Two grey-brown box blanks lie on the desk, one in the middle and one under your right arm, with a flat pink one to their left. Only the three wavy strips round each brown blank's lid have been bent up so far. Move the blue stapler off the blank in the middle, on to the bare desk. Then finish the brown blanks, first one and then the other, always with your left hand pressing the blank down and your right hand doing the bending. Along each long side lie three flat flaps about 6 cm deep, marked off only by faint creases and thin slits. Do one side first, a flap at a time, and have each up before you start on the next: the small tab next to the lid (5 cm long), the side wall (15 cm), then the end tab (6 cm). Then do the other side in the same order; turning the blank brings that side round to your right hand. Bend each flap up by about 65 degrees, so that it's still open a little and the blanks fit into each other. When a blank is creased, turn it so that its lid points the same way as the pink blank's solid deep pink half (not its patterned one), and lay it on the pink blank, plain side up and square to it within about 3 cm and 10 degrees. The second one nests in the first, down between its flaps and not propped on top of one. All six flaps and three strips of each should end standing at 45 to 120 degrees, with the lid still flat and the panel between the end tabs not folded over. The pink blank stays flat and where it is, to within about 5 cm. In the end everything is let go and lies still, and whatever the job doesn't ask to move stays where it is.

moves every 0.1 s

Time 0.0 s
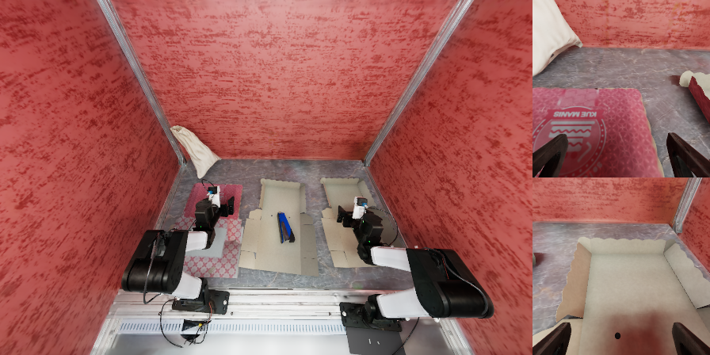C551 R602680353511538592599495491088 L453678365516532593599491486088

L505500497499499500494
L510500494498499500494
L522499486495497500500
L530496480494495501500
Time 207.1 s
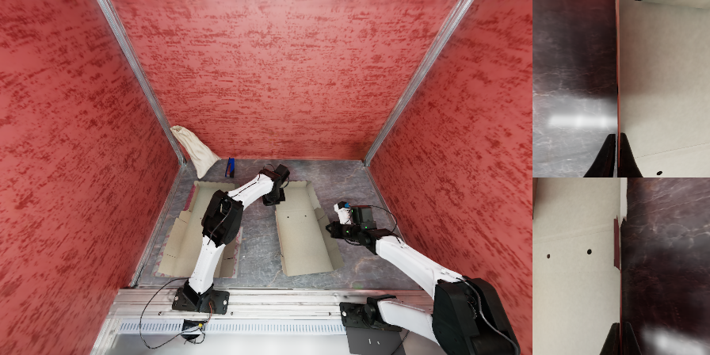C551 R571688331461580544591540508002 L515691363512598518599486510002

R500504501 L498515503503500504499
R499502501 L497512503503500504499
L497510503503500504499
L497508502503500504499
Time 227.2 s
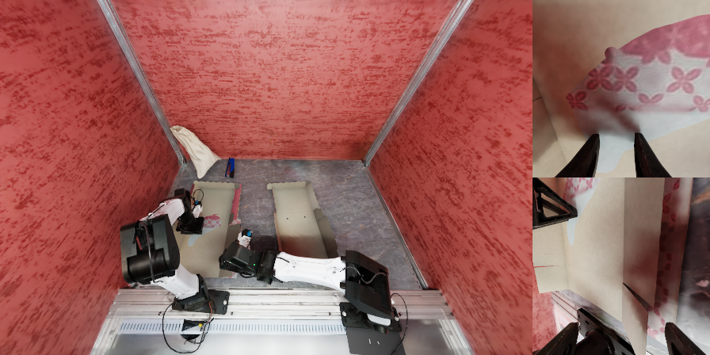C551 R467686295439577521578563496075 L424698329501600501600499496030

R500503497 L502512496
R500503497 L502512496
R501503497 L502512496
R501503498 L502512496
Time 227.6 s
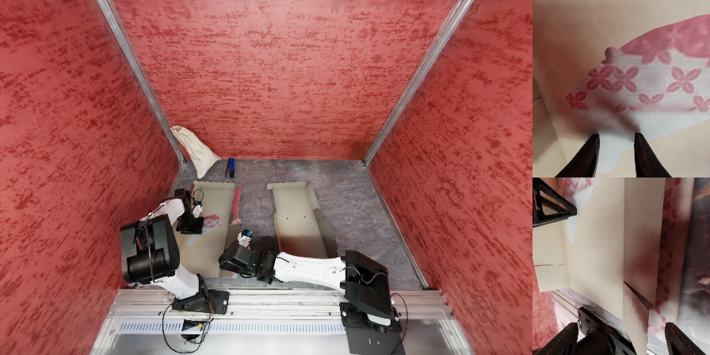C551 R467686295439577519577563495075 L424698329501600501600499496030

R501503499 L502512497
R501503500 L502512496
R501503500 L502512496
R502503500 L502512497
R501503500 L502512496
R501503501 L502512497
R501503500 L502512496
R501502500 L502512496
R501502500 L502512497
R501502500 L502512496
R501502500 L502512496
R501502500 L502512496
R501502501 L502512497
R501502501 L502512497
R501502501 L502512496
R501502500 L502512497
R501502500 L502512496
L502512496
R502502504 L502512496
R504503508 L502512496
R507504518502501500500 L502512496
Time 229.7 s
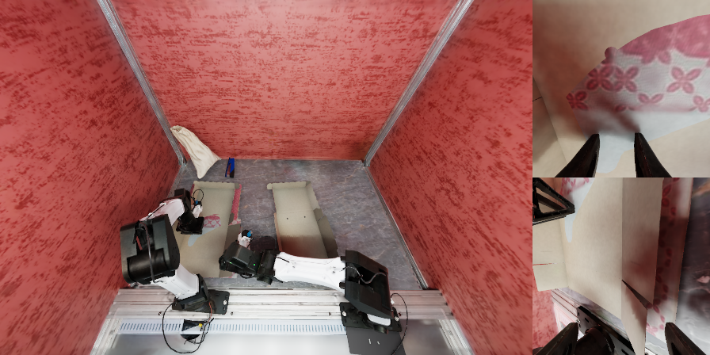C551 R467686295439577519578562495075 L424698329501600501600499496030

R509506525503501500500 L502512496
R507506536504502500500 L502512497
R503506541505502501500 L502512496
R493503536505501502500 L502512496
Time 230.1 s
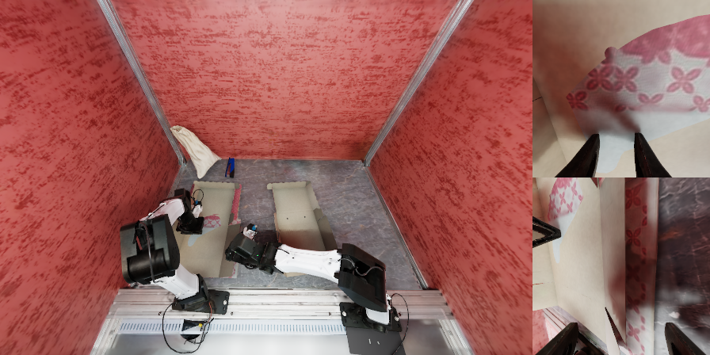C551 R472692305443579522580559492075 L424698329501600501600499496030

R484498530505500503500 L502512496
R474489520505498505500 L502512496
R470485514504498505500 L502512496
R472483509503498504500 L502512496
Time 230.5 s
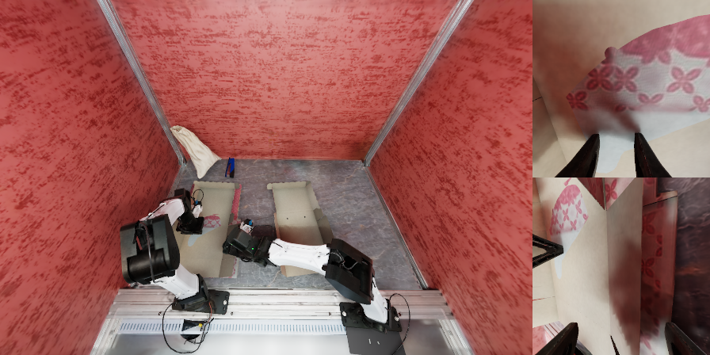C551 R466693311442578525579561493075 L424698329501600501600499496030

R476484506503499503500 L502512497
R481483504 L502512496
R484483501 L502512496
R484483500 L502512496
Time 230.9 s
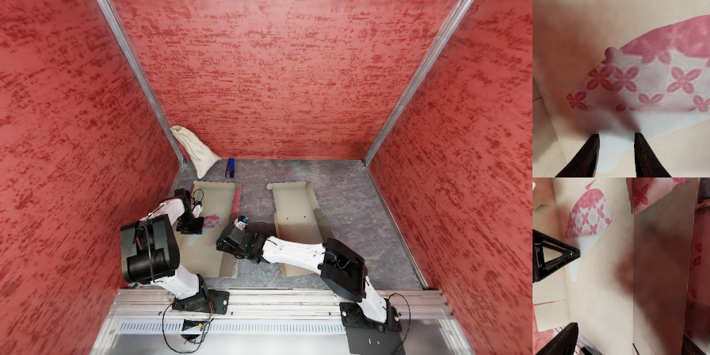C551 R460689312441576525578562494075 L424698329501600501600499496030

R485482500 L502512496
R487484500 L502512496
R488486500 L502512496
R493489500 L502512497
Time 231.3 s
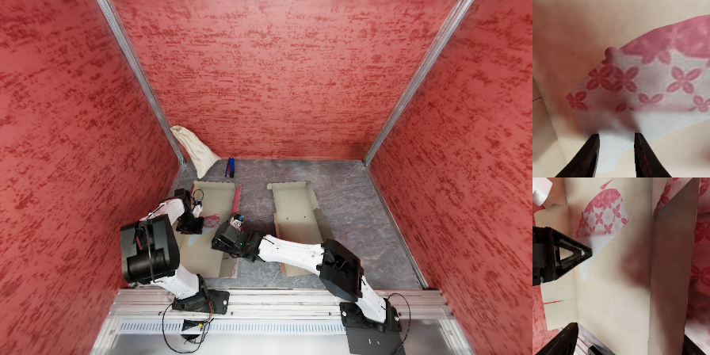C551 R457686313441576525578562494075 L424698329501600501600499496030

R496490500 L502512496
R505492499 L502512496
R512491499 L502512496
R522492494500499501500 L502512497
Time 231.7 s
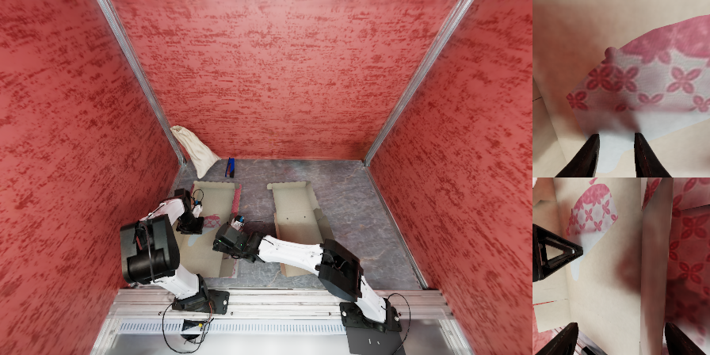C551 R458688312443578524580560494075 L424698329501600501600499496030

R526483490501499503500 L502512496
R519470481501498507500 L502512496
R509464476502497510500 L502512496
R501467479502498510500 L502512496
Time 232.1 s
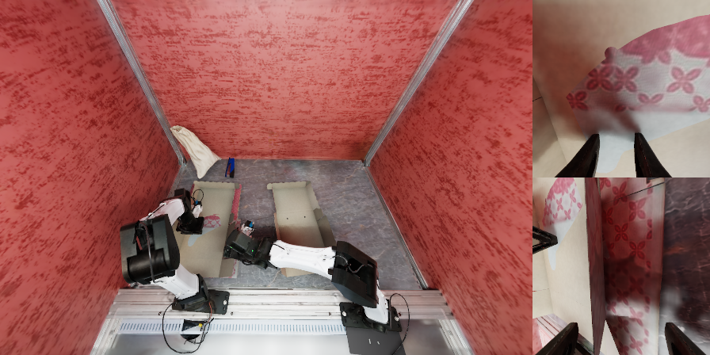C551 R470691305446581522582556493075 L424698329501600501600499496030

R494475477501497509500 L502512496
R491481480500498508500 L502512497
R492482483500499507500 L502512496
R492481485500499507500 L502512496
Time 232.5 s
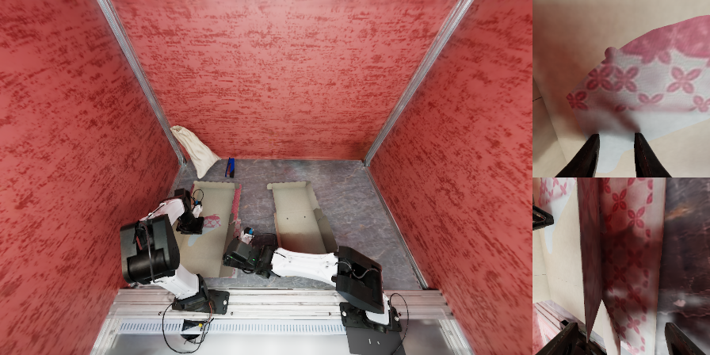C551 R470692299445581520582557494075 L424698329501600501600499496030

R492478488501499508500 L502512496
R492478491501500508500 L502512497
R492478493501500508500 L502512497
R491479494501500507500 L502512496
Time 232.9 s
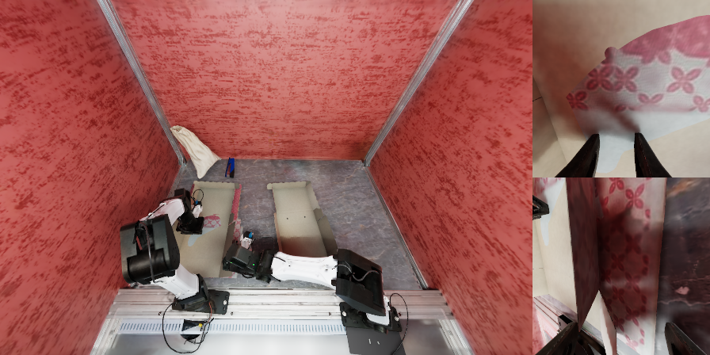C551 R469693295444581518582557494075 L424698329501600501600499496030

R491480493501500507500 L502512496
R491481494502499507500 L502512497
R492481496502500506500 L502512496
R493482499502500506500 L502512496
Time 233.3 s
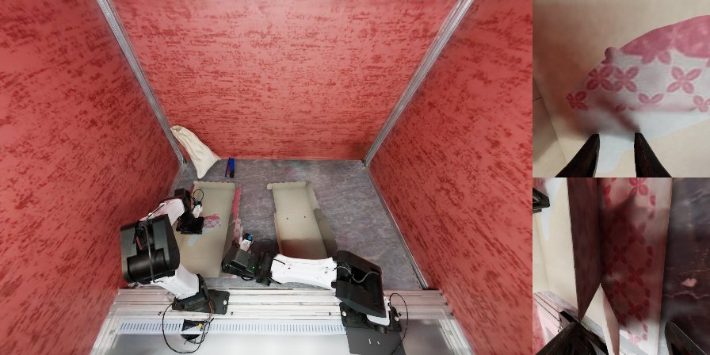C551 R468693293443580518581558494075 L424698329501600501600499496030

R494481501502500506500 L502512496
R494481501502500506500 L502512496
R495482501502500505500 L502512497
R495482501502500505500 L502512496
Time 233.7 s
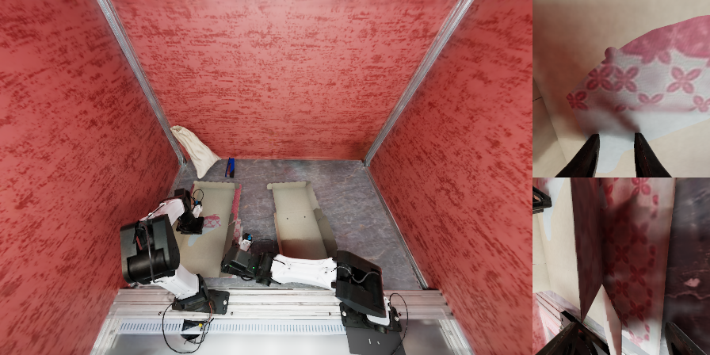C551 R468693293442580518580559495075 L424698329501600501600499496030

R495482501502500505500 L502512497
R496484500501500504500 L502512497
R497490500 L502512496
R499497500 L502512496
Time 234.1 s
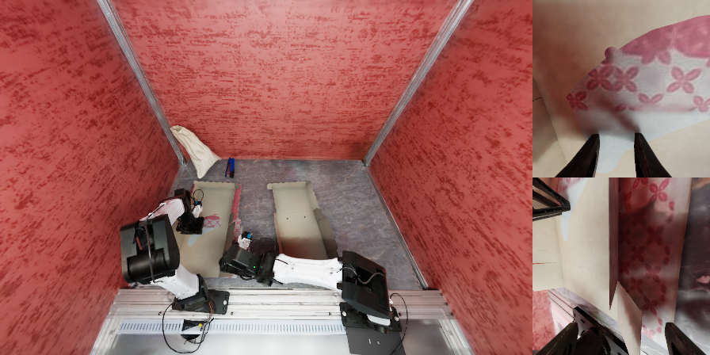C551 R467688294439577519578563495075 L424698329501600501600499496030

L502512496
L502512496
L502512496
L502512496
L502512496
L502512496
L502512496
L502512496
R498502500 L502512496
R495502500 L502512496
R489502500 L502512497
R484504501 L502512496
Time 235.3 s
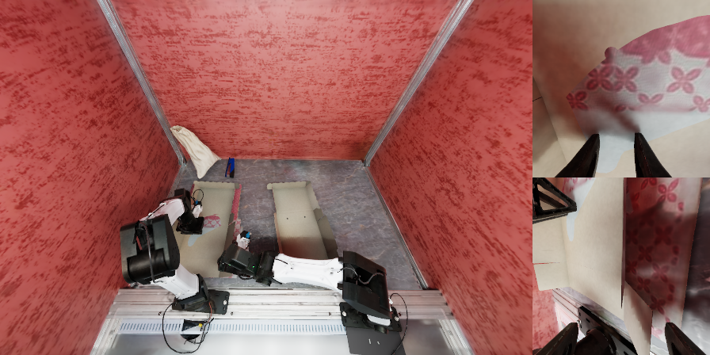C551 R464686294438576519576564495075 L424698329501600501600499496030

R481506501 L502512496
R482509500499500497500 L502512497
R483506500499501496500 L502512496
R484502500499501496500 L502512496
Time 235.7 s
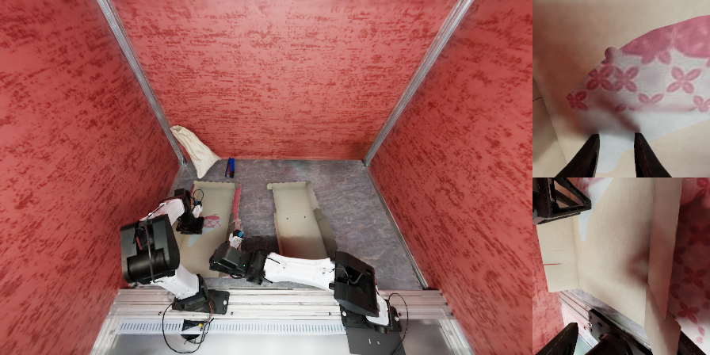C551 R457684294437575519576565496075 L424698329501600501600499496030

R486501500499500496500 L502512496
R489504500499500496500 L502512496
R495508500499500496500 L502512496
R498511500499500495500 L502512496
